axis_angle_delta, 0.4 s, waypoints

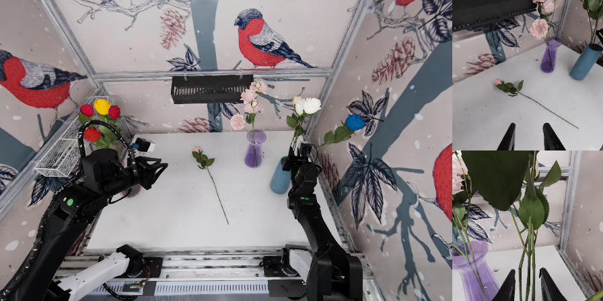R 374 -346 276, 99 -12 0, -12 -99 -4, 29. L 248 154 368, 72 -54 -43, -60 -80 -1, 30. Camera -120 -74 871, 64 1 -77, -1 -100 -2

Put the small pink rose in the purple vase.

right position: -4.4 0.5 -0.9; rotation: 0.15 0.99 -0.07 3.8; gripper: 3.0
left position: 0.0 0.0 0.0; rotation: -0.02 0.74 0.67 0.1
